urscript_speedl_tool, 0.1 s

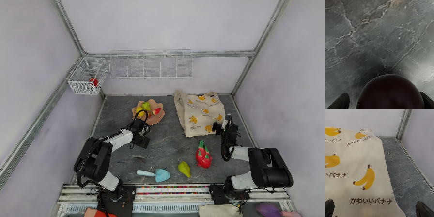R 395 765 500, 26 31 91, 96 -11 -24, 96. L -146 854 411, 11 96 27, 94 -1 -35, 77. Camera 882, -1 77 64, 100 1 0

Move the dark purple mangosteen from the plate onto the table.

speedl(in_tool([0.000, 0.000, 0.000, 0.00, 0.00, 0.00]), a=5) # right
rq_move(2) # right
speedl(in_tool([0.008, 0.004, -0.001, 0.00, 0.03, 0.00]), a=5) # left
rq_move(49) # left
